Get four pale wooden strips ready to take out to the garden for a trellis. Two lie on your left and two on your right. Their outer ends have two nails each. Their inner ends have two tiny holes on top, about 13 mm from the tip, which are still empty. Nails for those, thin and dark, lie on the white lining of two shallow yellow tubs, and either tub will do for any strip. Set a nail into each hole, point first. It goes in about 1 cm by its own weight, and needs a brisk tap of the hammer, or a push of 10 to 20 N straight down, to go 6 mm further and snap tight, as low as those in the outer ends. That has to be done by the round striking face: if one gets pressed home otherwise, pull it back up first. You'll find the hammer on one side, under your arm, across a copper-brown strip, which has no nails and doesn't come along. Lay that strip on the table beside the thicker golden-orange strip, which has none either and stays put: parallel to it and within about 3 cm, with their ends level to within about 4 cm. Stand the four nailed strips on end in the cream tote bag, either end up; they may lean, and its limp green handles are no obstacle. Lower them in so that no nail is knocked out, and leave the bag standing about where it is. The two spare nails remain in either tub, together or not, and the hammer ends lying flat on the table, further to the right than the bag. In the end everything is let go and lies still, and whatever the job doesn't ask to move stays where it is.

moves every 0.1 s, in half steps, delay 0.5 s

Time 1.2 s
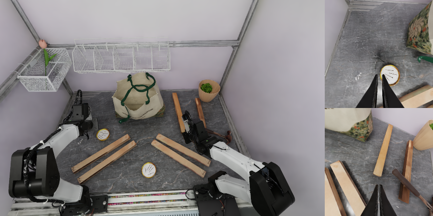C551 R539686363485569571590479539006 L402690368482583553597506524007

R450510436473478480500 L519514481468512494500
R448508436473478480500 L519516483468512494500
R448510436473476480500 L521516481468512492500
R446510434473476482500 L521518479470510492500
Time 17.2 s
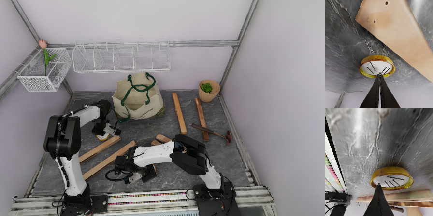C551 R487709311528595511458501591000 L408707367472596505482500402000

R496496500
hold
hold
hold
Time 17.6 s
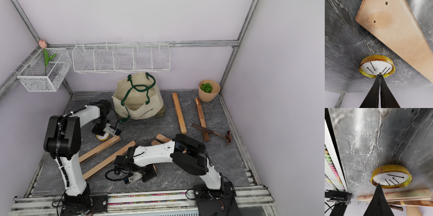C551 R487708311528595511458502591000 L408707367472596505482500402000

R501482510501506514500 L511482493503496488500
R505464520500512526500 L523462488504492476500
R510460529501516538500 L536456478507486462500
R512466535501520546500 L540452473509480455500
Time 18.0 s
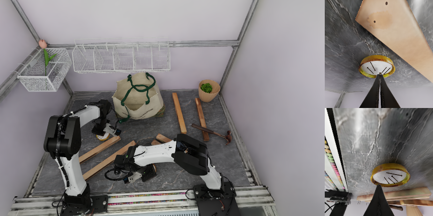C551 R487707311527596512458501591000 L408707367472596505482500402000

R508484535501520548500 L546460469510476449500
R502496534498520550500 L550468467508476444500
R493498536500520552500 L556474470508476442500
R487496537500518554500 L558472476510476443500
R485492537500518556500 L559470482512476443500
